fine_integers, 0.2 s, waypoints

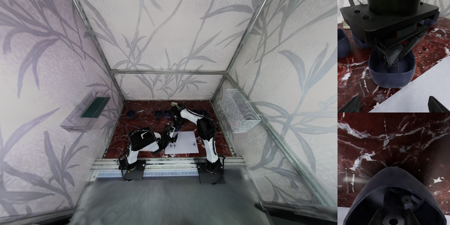R 355 -59 52, 7 1 -100, 18 -98 0, 25. L 275 -16 65, 82 -48 -30, -51 -86 -1, 80. Camera -140 32 867, 63 0 -78, 3 -100 2
35520,-5947,5159,-31240,-2782,-1098,2524,27523,-1550,6481,22351,-6161,16391,8029

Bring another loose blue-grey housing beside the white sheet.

35503,-6053,5248,-31248,-2725,-1231,3763,27535,-1560,6496,22339,-6145,16402,9340
